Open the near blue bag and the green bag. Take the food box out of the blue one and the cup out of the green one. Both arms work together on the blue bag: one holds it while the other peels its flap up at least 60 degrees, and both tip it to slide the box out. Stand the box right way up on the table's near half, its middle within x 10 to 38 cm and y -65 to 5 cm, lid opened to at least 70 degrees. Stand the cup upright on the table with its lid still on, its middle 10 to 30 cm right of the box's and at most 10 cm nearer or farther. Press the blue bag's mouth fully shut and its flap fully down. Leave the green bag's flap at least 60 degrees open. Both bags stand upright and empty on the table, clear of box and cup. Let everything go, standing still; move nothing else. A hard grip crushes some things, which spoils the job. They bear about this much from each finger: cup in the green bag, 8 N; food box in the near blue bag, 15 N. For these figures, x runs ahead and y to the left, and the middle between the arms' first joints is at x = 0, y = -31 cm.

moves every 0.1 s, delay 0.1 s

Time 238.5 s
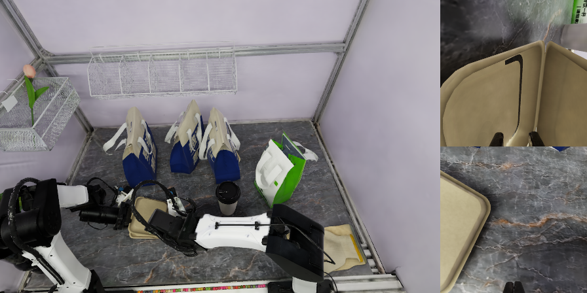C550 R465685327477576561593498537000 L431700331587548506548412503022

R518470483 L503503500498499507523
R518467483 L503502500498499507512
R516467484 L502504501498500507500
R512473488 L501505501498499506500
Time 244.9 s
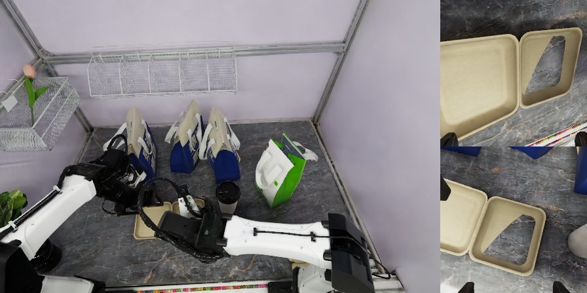C550 R477667318476575561592499538064 L439676331543590506590457508094

R511482499 L487481486497503497500
R510482500501500501525 L490485486496503497500
R510484500501500501525 L492487487496503497500
R509483500501500501513 L491485491498502497500
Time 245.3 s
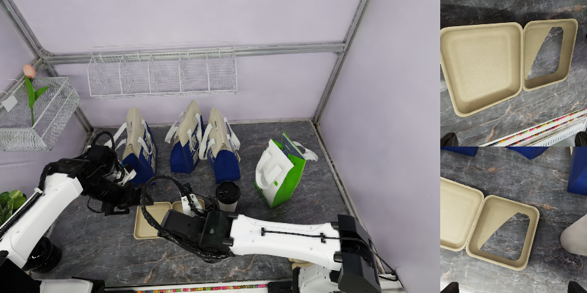C550 R479664318476576561592498538088 L434670327544590504590456508094

R508484501 L493486493499502497500
R507484501 L494488493499502497500
R507485501 L495490494498502497500
R507485501 L496492494498502497500
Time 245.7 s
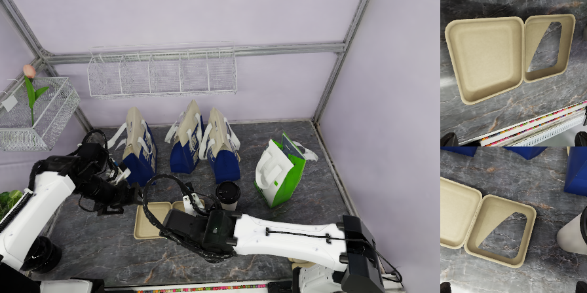C550 R481663318477576561592497539094 L432666326544590504589456508094

R507485501 L496492495499501497500
R506484501 L496492495499501497500
R505485502 L497493496499501497500
R505486502 L499495498500501497500
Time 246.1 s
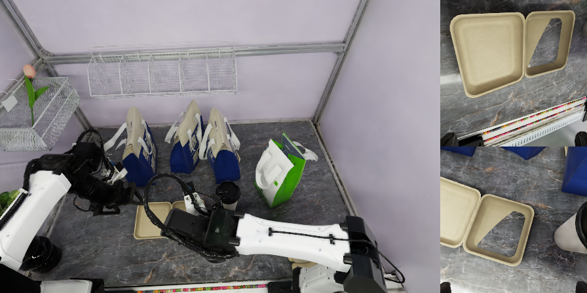C550 R482661317477576561592497539094 L430663325544590503589456508094

R505488502 L501497498500501497500
R504488502 L501498499
R504489502 L501498499
R504489502
